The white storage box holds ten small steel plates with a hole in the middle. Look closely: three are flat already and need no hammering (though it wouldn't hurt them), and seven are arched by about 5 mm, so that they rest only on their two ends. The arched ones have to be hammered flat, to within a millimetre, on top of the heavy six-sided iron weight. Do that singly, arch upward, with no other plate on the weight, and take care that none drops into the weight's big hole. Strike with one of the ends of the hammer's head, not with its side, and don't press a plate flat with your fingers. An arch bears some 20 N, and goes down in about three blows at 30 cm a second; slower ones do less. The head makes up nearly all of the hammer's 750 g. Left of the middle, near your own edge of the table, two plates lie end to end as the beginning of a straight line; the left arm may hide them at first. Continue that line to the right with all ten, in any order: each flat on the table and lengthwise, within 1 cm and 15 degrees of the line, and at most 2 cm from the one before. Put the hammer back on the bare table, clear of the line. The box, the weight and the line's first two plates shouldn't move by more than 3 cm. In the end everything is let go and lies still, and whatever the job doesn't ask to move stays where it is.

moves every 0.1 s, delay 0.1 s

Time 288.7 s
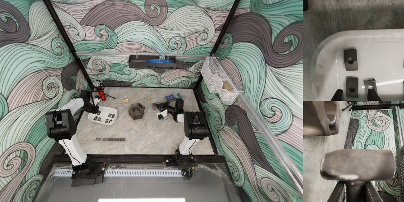C551 R518687384413519546486402515020 L389709382500596529597507479030

L495519511501494502500
L496521509500495502500
L497522506499496501500
L498522506500496501500
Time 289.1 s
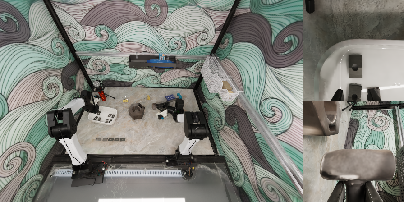C551 R518687384413519546486402515020 L388711384498595530598507483030

L498522505500496501500
L498522504499497502500
L499521501498498502500
L500520499497498501500
